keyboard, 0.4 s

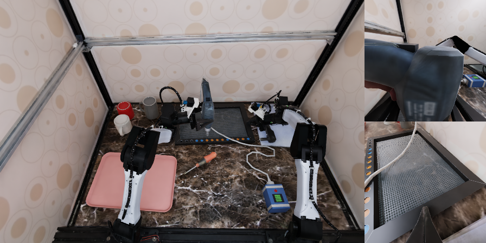R 343 844 706, -74 59 33, 42 1 91, 0. L 99 654 600, 99 -12 8, 9 8 -99, 77. Camera 877, -2 76 65, 100 3 0

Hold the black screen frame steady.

L> x40
